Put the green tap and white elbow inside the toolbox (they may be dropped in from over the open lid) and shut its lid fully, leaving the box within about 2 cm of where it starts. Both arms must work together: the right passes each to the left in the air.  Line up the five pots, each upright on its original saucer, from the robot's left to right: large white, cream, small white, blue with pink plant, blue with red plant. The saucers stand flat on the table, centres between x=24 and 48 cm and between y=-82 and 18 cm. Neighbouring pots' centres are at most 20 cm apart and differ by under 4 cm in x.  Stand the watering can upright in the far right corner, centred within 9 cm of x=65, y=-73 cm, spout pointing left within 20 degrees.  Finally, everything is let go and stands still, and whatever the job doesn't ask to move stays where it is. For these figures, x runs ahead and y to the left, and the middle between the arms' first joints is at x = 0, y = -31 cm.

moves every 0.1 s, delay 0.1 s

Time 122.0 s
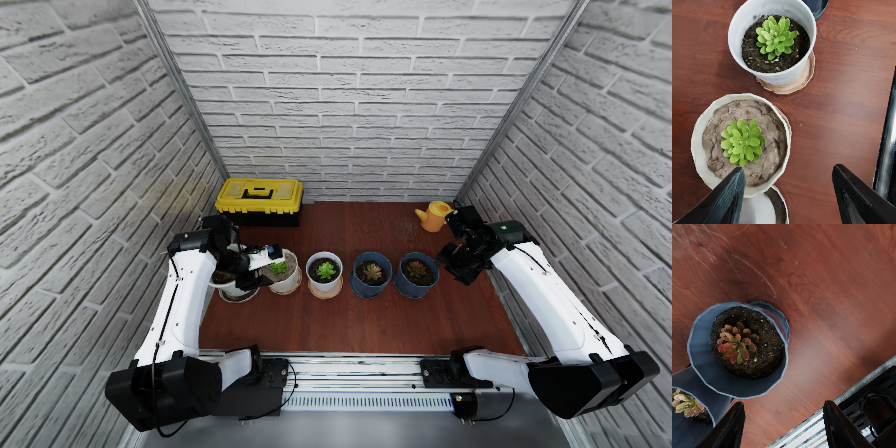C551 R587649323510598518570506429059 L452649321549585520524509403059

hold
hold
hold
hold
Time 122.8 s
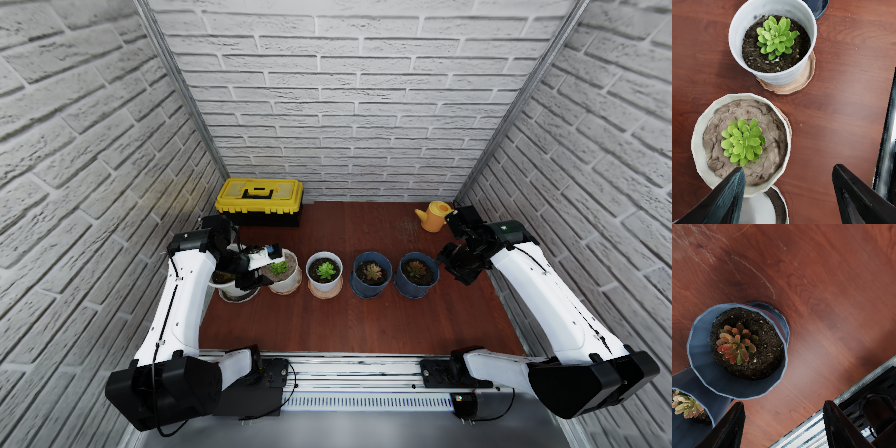C551 R587649323510598518570506429059 L452649321549585520524509403059

hold
hold
hold
hold
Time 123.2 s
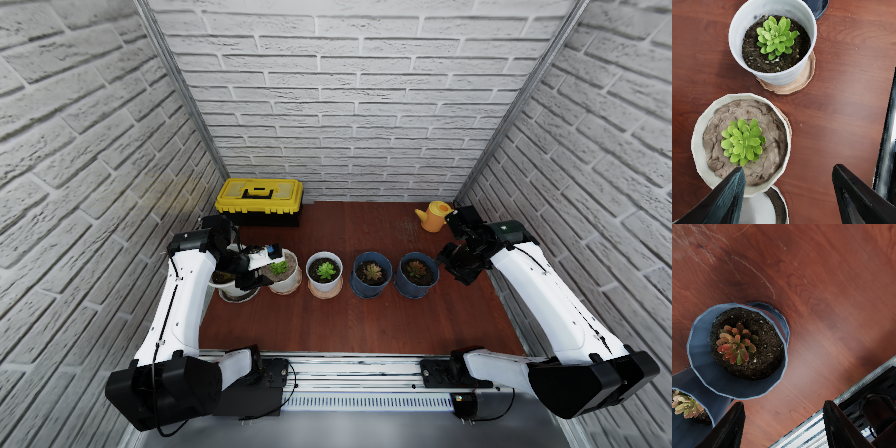C551 R587649323510598518570506429059 L452649321549585520524509403059

done
